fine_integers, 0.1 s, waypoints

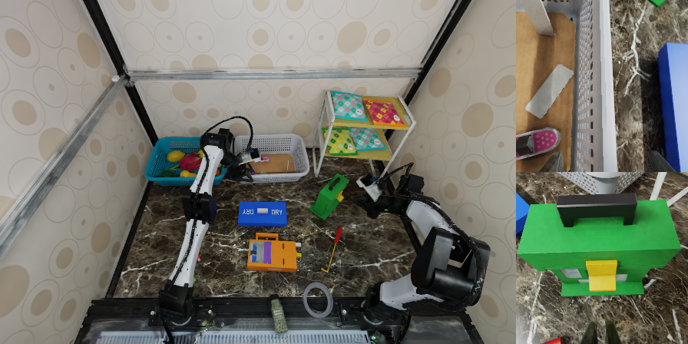R 347 -310 140, 55 56 -62, 72 -70 0, 8. L 496 92 110, -3 -69 -73, -100 -2 7, 59. Camera -122 65 875, 64 0 -77, 0 -100 0
34742,-30952,14003,-23578,-9927,-11386,774,49558,9213,11040,18068,-17143,6463,5872

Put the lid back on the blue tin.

34779,-30948,14042,-23582,-9892,-11454,741,49357,9014,11040,19108,-17907,5734,4722
